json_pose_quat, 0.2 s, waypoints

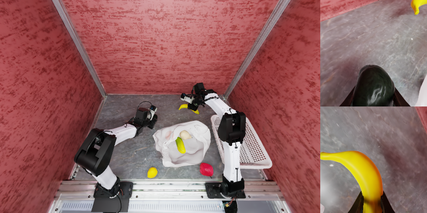R 527 -177 94, 35 22 -91, 83 -52 20, 20. L 413 102 91, 66 -42 -63, -54 -84 0, 42. Camera -51 57 799, 63 0 -77, 0 -100 1
{"right": {"position": [0.527, -0.177, 0.094], "rotation": [0.005, -0.845, -0.490, -0.212], "gripper": 0.020}, "left": {"position": [0.413, 0.102, 0.091], "rotation": [0.119, 0.866, -0.252, 0.415], "gripper": 0.042}}

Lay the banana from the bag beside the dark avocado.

{"right": {"position": [0.547, -0.225, 0.102], "rotation": [-0.029, -0.893, -0.388, -0.226], "gripper": 0.016}, "left": {"position": [0.445, 0.066, 0.092], "rotation": [0.119, 0.869, -0.247, 0.412], "gripper": 0.038}}
